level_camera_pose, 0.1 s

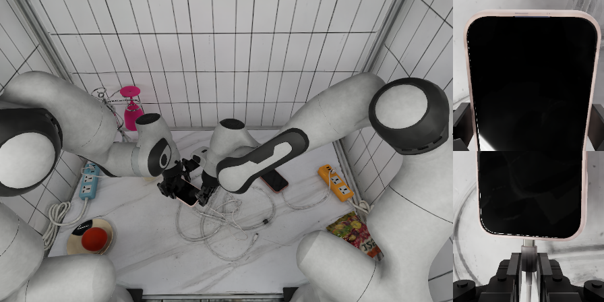R -85 806 434, -30 93 -22, 54 36 76, 11. L -175 814 489, 14 99 -9, 57 -1 82, 72. Camera 892, -1 78 63, 100 1 0
R479702358470593478554536576011 L456703372514599491557499582072

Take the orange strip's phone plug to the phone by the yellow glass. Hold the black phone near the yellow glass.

R474699362466592481552535578000 L457704372514598490557500582032
